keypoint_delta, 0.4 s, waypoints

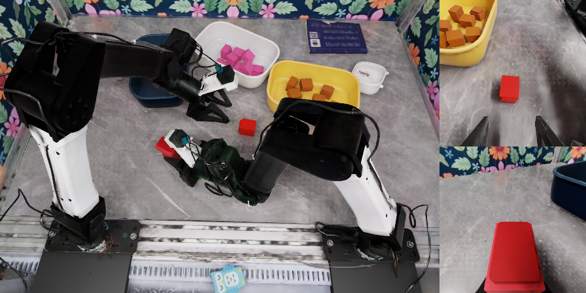R -122 675 344, -82 32 47, 50 0 87, 32. L 14 616 436, 79 58 -17, -15 -9 -98, 52. Camera 693, 0 88 48, 100 0 0

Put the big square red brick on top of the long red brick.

R500500500503500506497500494 L520515501505493504512481494
